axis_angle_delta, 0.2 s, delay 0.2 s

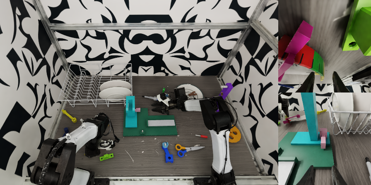R 419 -32 62, -1 96 -26, 100 1 0, 31. L 152 320 32, -15 34 -93, -96 -27 5, 30. Camera -125 73 887, 63 -2 -78, -1 -100 1

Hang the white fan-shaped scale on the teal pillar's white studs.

right position: 0.0 0.0 0.0; rotation: 0.70 0.22 0.68 0.1; gripper: 3.2
left position: 0.0 0.0 0.0; gripper: 0.0
